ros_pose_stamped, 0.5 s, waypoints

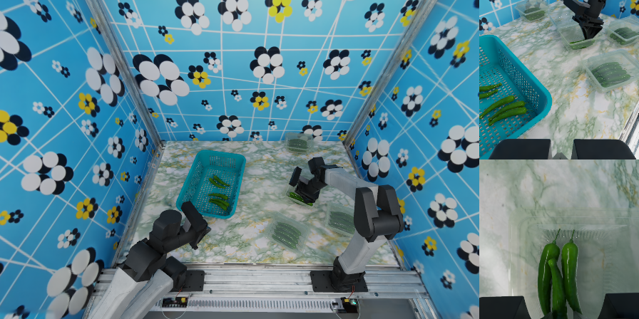R 332 -256 29, 14 28 -95, 90 -43 1, 24. L 132 181 174, 55 -66 -52, -77 -64 -1, 0. Camera -123 60 875, 64 1 -77, 0 -100 -1
right_pose: {position: {x: 0.3317, y: -0.2559, z: 0.0289}, orientation: {x: -0.833, y: -0.530, z: -0.136, w: 0.081}}
right_gripper: {position: 0.0237}
left_pose: {position: {x: 0.1316, y: 0.1806, z: 0.1736}, orientation: {x: 0.788, y: -0.372, z: 0.445, w: 0.206}}
left_gripper: {position: 0.0000}

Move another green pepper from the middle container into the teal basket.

right_pose: {position: {x: 0.3353, y: -0.2578, z: 0.0137}, orientation: {x: -0.835, y: -0.528, z: -0.128, w: 0.084}}
right_gripper: {position: 0.0236}
left_pose: {position: {x: 0.1316, y: 0.1804, z: 0.1738}, orientation: {x: 0.788, y: -0.373, z: 0.445, w: 0.206}}
